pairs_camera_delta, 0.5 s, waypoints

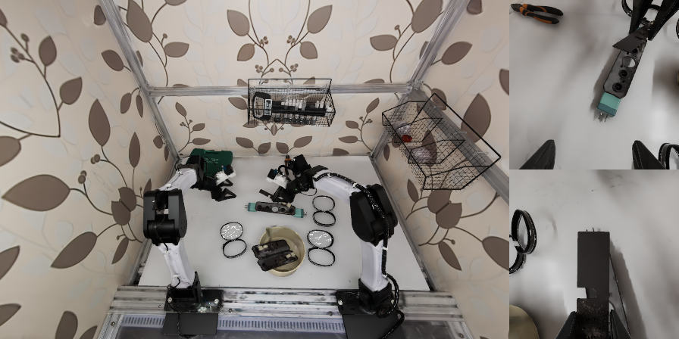R 91 122 923, -64 46 61, 36 -53 77, 25. L -101 90 930, 78 27 56, 28 66 -70, 65. Camera 887, -4 -66 -75

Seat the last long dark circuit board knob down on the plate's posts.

R: position x=+4 y=+25 z=+22 rotation rx=+9.4 ry=+3.3 rz=-18.4 grip=-7 | L: position x=-25 y=+16 z=+11 rotation rx=+3.4 ry=+2.0 rz=+14.2 grip=+1
